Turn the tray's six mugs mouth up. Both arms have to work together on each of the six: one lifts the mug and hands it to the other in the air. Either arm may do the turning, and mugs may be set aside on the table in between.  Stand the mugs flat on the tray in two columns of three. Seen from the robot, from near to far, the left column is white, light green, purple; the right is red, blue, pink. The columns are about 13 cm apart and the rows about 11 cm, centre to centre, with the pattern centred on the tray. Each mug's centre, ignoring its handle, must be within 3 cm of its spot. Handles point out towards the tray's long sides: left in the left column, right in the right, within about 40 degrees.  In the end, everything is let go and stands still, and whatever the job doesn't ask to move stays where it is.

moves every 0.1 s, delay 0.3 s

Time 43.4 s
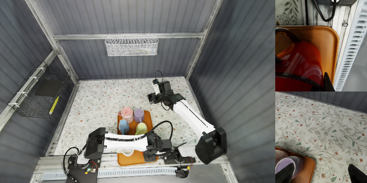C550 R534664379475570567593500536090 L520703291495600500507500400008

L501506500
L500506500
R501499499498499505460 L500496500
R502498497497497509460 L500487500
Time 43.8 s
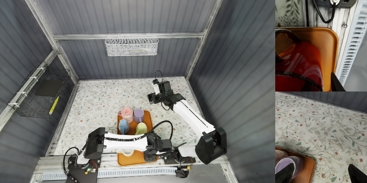C550 R534664379475570567593500536090 L520702291497600500507500400028

R503497490493494520466 L499467505500496501500
R502494482491490528486 L499451511501493501500
R502493470489486537493 L494451530501480500540
R499494460487483541500 L487458548501468500540
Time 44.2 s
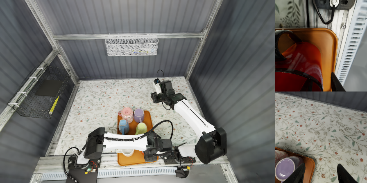C550 R536664380472569566594504535049 L521700291498600500507500400028

R497493451489480545500 L479473561501458500540
R496488445491478548500 L478477565502454498524
R497484441495479549500 L480477562504453495514
R497478441500480548500 L482477560506453493500
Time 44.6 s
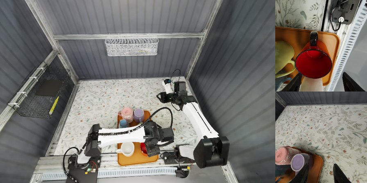C550 R543662377452563562588531537039 L524686298503600501520500402067

R494478449503482540500 L483485554507457493500
R493478458505484533500 L485493550508460493500
R491482471504487523500 L490507535507471494500
R490489480501490515500 L494518522505480496500
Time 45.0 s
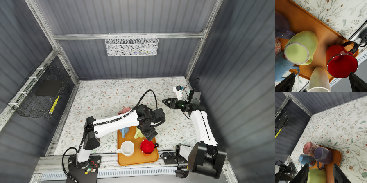C550 R549660362423535553560568542039 L516680323504600506566502425090

R490494486499492510500 L499516511503488497500
R492498489498494508500 L504507508503493497500
R493500490498495506500 L505499506503496497500
R494501491498496506500 L503498504503497498500
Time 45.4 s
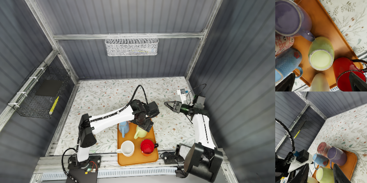C550 R549656357414518548543575550039 L511682333505599512584502445090

R495501493497497505500 L501498503502498499500
R497501495498498503500 L500499503
R498499498 L499499502
hold
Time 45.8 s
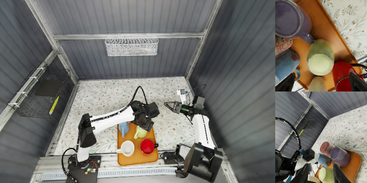C550 R548656355412514545538577551039 L512684335506599514586502449090

hold
hold
hold
hold
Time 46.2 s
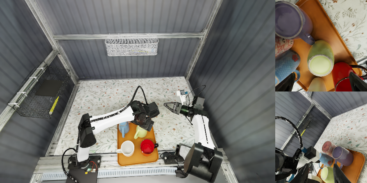C550 R547656354411512544536578551039 L512683335507599515587502450090

hold
hold
hold
L500509500
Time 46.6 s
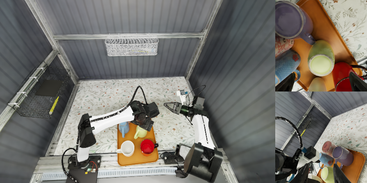C550 R547656354411512544536578551039 L512683335507599515587502450090

L498518501
L499533501
L501542502
L505541504
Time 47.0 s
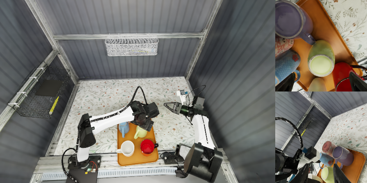C550 R547656354411512544536579551039 L512685335506599515587502450090

L508535505502500496500
L511524506502500495500
L510520506502500496500
L508513505
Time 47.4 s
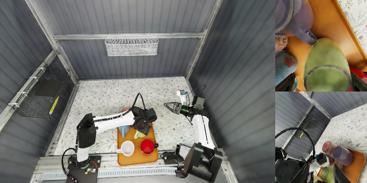C550 R547656354411512544536579551039 L509698334503599514587504450090

L505509504
L503507503
L502506503
L500506502499500501460
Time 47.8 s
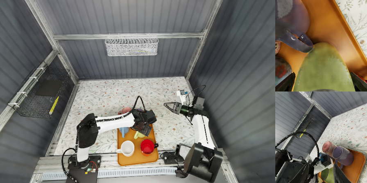C550 R547656354411512544536579551039 L511703334507599515587502450090

L500506502499500502460
L499506502499500502460
L499506502499500502460
L500506502499500502460
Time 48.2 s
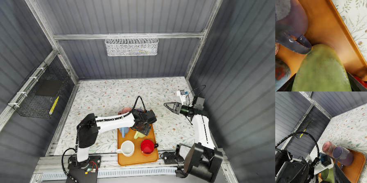C550 R547656354411512544536579551039 L512702335508598516587501450076

L500506502
L499506501
L500496499
L501487497
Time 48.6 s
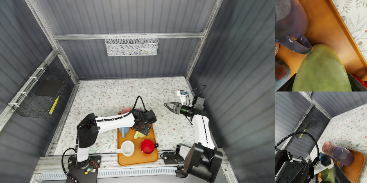C550 R547656354411512544536578551039 L512702335508598516587501450076

L503464492
L505441487
L506425488500498496490
L505421488499496492490
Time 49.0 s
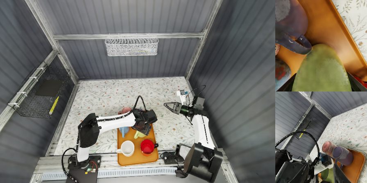C550 R547656354411513544536578550039 L512702335506599515587502451076

L495434496494490485490
L489443504490484479490
R497500500502499499500 L486444515487479469490
R494500500505497498500 L486440524487476461490
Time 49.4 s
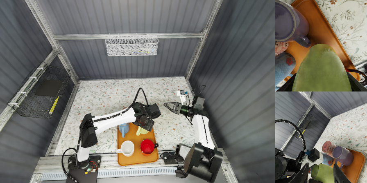C550 R547656354411513544536578550039 L516685335509598515588499453076

R487500500509495497500 L493438525488477454490
R482502500512494496500 L503437523490479450490
R477502501513494496500 L513436521490483447490
R476500504513495497500 L519434521490486445490
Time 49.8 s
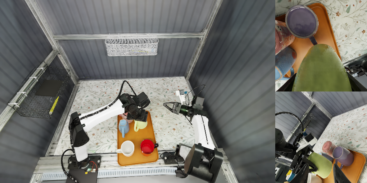C550 R546655354411512543536577553039 L508676342523597508594480473076

R476498507510496500500 L522432521488489443490
R477496509507498503500 L523428519488492441490
R479495509502500506500 L524426513485498441490
R481494510499502508500 L523424507484503441490
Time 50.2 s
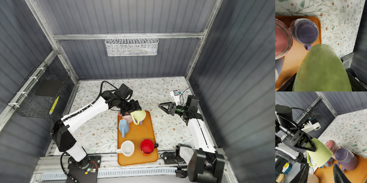C550 R538656353407511535532569565039 L502668354558581508581441508076

R487494509497503508500 L522426498482511446490
R491493509497503507500 L518431489482517450490
R497493507499504505500 L515438483487520460490
R500496506500503503500 L511451480491521469490
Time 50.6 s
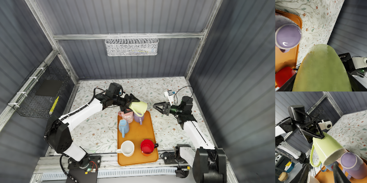C550 R530657353405507530526569567039 L502664362582556508551421534076

R502500505500503502500 L508457479498518478490
R502502504500503501500 L505459480504514483490
R502503504 L503462482508511487490
R501504503 L501466484509510489490
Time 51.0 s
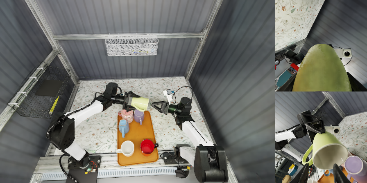C550 R528655354405502530522572565039 L506658364597523494523419554076

R501503503 L501470485509509490490
R501502502 L501471485509508491490
L501473487508507492490
L500477489508505493490
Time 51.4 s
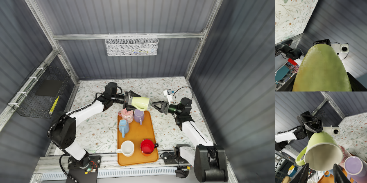C550 R528655354405502532523573565039 L507655362598517490520419554076

L499481493507503495490
L499486495505502496490
L500494498
hold
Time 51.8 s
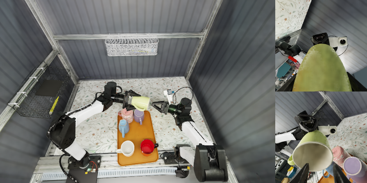C550 R528655355406502533524572565039 L507650360598512485518415550076

L501504502
L501504502
L501505502
L501505502
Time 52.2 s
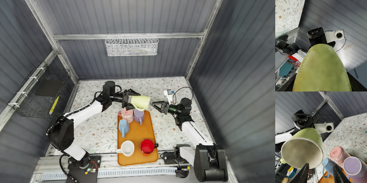C550 R528655355406502533524572565039 L507646359598509484516413546076

L501504502
L501504502
L501503503
L501503502
L501503502
L500503502
L500503501
L500503501
L500503501
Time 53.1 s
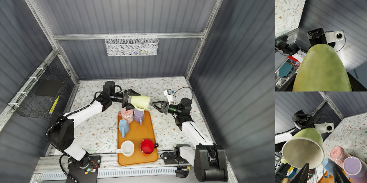C550 R528655355406502533524572565039 L507647359598510484516413546076

R492499505 L500502501
R485498509501500499500 L500502501
R476498513
R474493516503502499500
R477488517505504500500
R482486516506504500500
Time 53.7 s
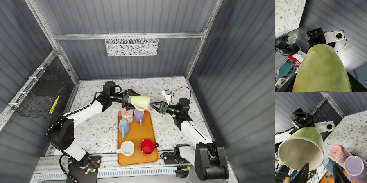C550 R526657355405502531523574563039 L507647359598510484516413547076

R491485514507505500488
R496484511507504501488
R499484509507503501479
R498485507507502501485
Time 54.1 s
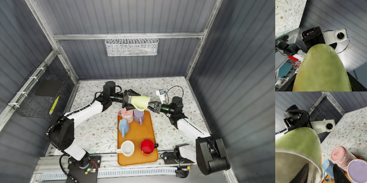C550 R518659357405505530523576561039 L507648359598510484517414548076

R498486506506501501487 L500498499
R498487506505501501494 L500496498
R498487506506501501487 L500496498
R498489504507501500488 L500497497
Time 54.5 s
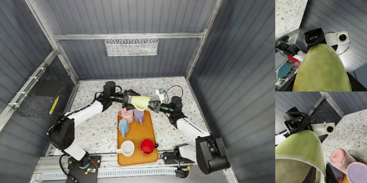C550 R517658358405505532525575562013 L507648360598511485517414548076

R498490502508501499490 L501498496496501501490
R498492500508500499491 L501499495494501501490
R499492500508500499491 L501500495494501502490
R499492500508500499491 L501500495494501502490
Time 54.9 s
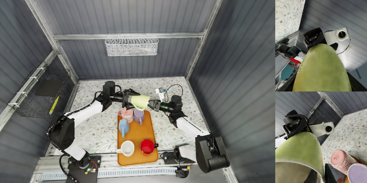C550 R516657359406504533524577559010 L506647361599510486515411542076

R499493500508500499491 L502500495494501502490
R499493500508500499491 L502500495494501502490
R499493500508500499491 L502500495494501502490
R499493500508500499491 L502500495494501502490
R499493500508500499491 L502500495494501502516
R499493500508500499491 L501500495494501502516
R499493500508500499491 L502500495494501502514
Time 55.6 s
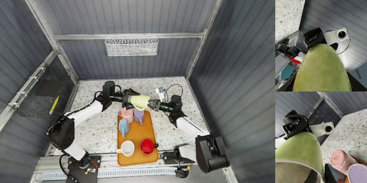C550 R516657360406505533524577559010 L506647361599510486515411542076

R501495499501499501494
R502495499498499502494 L497500504505498499500
R502496499496499503494 L497500505506498499500
R507498498495501502494 L497501505506498499500
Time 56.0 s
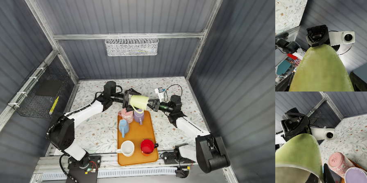C550 R516657360406504534527570566006 L508648358598510483518416551090

R513500497495504501494 L499502504506498499500
R515507500493512497494 L490502506504498500500
R515516503489518494494 L482502509503498500500
R514531508483526488494 L474506509504495503500
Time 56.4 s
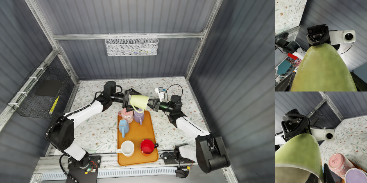C550 R516656360406503534526570566006 L508647358598510482518415550090

R515545514478532483494 L472510505505494507500
R516553514474534479494 L480520492512491515500
R521552514474536476494 L488530485517487523500
R525541512477535476494 L491544482520486531500
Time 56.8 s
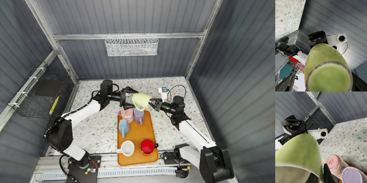C550 R519654360413508549540571559006 L502645361599511488515411544090

R526531508481533476494 L491557480519486538500
R524520506485527482494 L485568482516488544500
R521513505488522487494 L478573484514489548500
R517511504492516492494 L470570485513492551500
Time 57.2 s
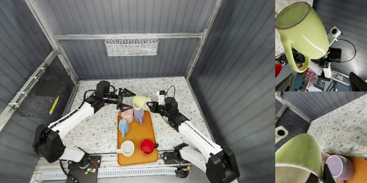C550 R521666363436539567569568526006 L498646356596528502527407527090

R511508502495510495494 L466563486513494552500
R506505501497506498494 L462551488513496551500
R503501501498504500494 L461541490513497551500
R501498502 L459536493514498551500
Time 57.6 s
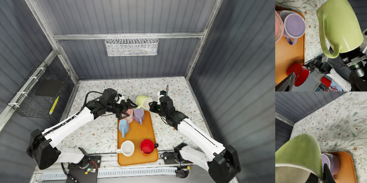C550 R525669363455553572581559507006 L496662348576563515561423517090

R500496501 L458535494513499552500
R499496501 L459532497514499550500
R499498501 L461527500514500546500
L467525503512500536500
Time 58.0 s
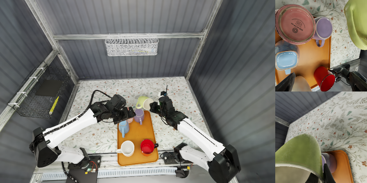C550 R526670363459556572582557503006 L490670343547585524586450508090

L472525505510499528500
L478519506507498519500
L482517503504499515500
L485516501501499513500
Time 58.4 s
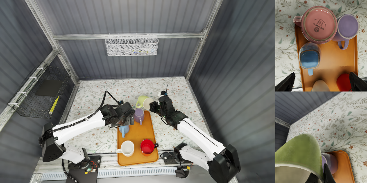C550 R526669364459555573582558501006 L483678341512593535599488501090

L487516499500499511500
L488516498499499511500
L488516498499499510500
L489514498499499509500
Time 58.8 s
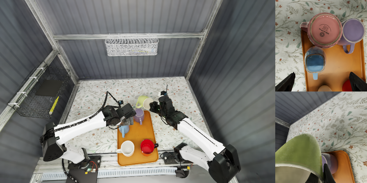C550 R526669364459556573581558501006 L481678342506592540600493501090

L492509498499499506500
L496503499
hold
hold
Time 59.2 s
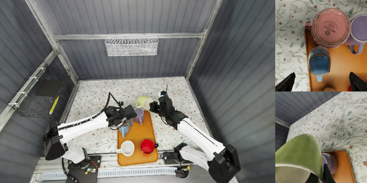C550 R526669364459556573581558501006 L479682342500592539600500501090

hold
hold
L500509500
L500518501
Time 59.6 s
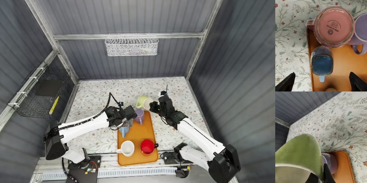C550 R526669364459556573581558501006 L478682342497592539600503501090

L501534502
L504543506
L507542508502500496500
L510536511503500495500
L512523512503500494500
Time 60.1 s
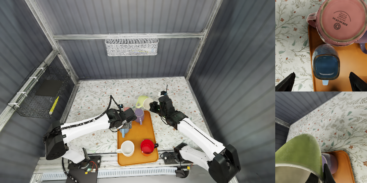C550 R526669364459556573581558501006 L476688341494593537600506501090

L510517511503500495500
L509509510503500495500
L507503508502500496500
L505500507502500497500
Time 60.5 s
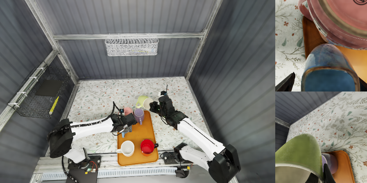C550 R526669364459556573581558501006 L476702341494593537600507501091

L504499506501500497500
L503499506501500498460
L502499505501500498460
L501499504501500499460
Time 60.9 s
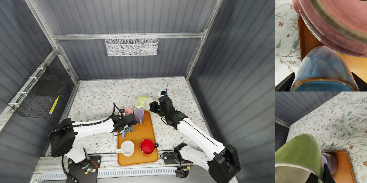C550 R526669364459556573581558501006 L477704342496592538600504501091

L501500503500500499460
L501500503500500499460
L501499503
L501500502
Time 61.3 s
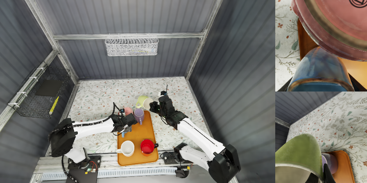C550 R526669364459556573581558501006 L478704342496592538600504501074

R500491500 L498492500
R499482500 L495485497
R495473496495499500494 L485467493501498498490
R491472491489499499494 L475449488501497497490
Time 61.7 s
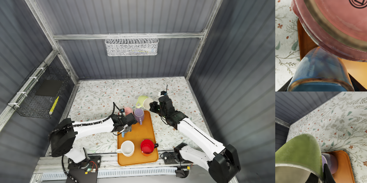C550 R526669364459555573581558501006 L478704343496592538600504500074

R481489475475500496494 L459435491503488492490
R474509461462501492494 L449430496505480487490
R473528445452503487494 L450438505507473479490
R480538435448506482494 L454448509507470474490
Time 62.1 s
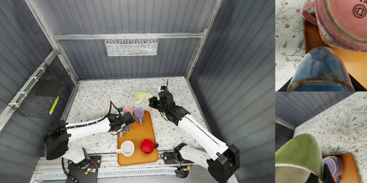C550 R523656365457554572580560503006 L473697341498592538600502502074

R488539424448509476494 L467459519508473469490
R494535418449511472494 L477469526509476465490
R499537421454512467494 L490471540514486463490
R505541425459513464494 L502464555521493459490
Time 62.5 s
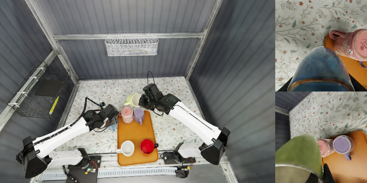C550 R508653356457574551582556488006 L458681344503589545596484525074

R507559437467511465494 L509460560529502463490
R508572448475509468494 L514456561535509469490
R508574460483507475494 L519462545532512478490
R507572468488505481494 L521465534529513484490
